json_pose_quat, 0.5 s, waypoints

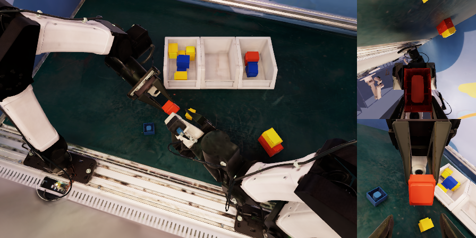R 184 -3 108, 62 72 -30, 77 -49 42, 58. L 209 48 137, -36 -86 -36, 77 -49 41, 31. Camera -87 -78 699, 42 13 -90, 28 -96 -1
{"right": {"position": [0.184, -0.003, 0.108], "rotation": [0.119, -0.637, -0.493, -0.581], "gripper": 0.058}, "left": {"position": [0.209, 0.048, 0.137], "rotation": [0.411, 0.772, 0.289, -0.388], "gripper": 0.031}}

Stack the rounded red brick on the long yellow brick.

{"right": {"position": [0.203, 0.020, 0.110], "rotation": [0.132, -0.629, -0.486, -0.592]}, "left": {"gripper": 0.000}}
